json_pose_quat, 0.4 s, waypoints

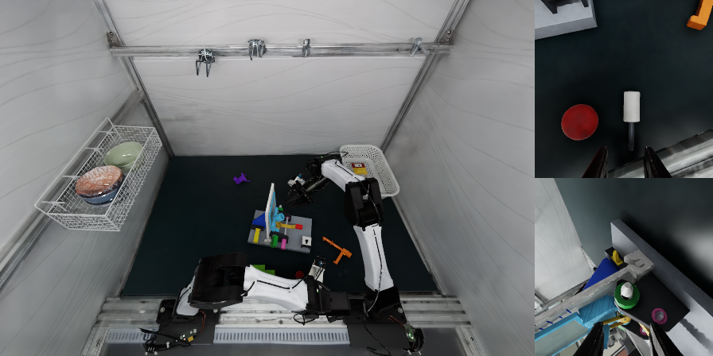R 372 -47 97, -35 78 -52, -9 -58 -81, 35. L 68 -103 34, 47 -16 -86, -38 -93 -3, 31. Camera -134 37 862, 65 1 -76, 0 -100 -1
{"right": {"position": [0.372, -0.047, 0.097], "rotation": [0.456, -0.870, -0.042, 0.181], "gripper": 0.035}, "left": {"position": [0.068, -0.103, 0.034], "rotation": [0.035, 0.947, -0.189, 0.258], "gripper": 0.031}}

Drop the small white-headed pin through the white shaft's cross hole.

{"right": {"gripper": 0.034}, "left": {"position": [0.073, -0.109, 0.021], "rotation": [0.044, 0.947, -0.193, 0.254]}}
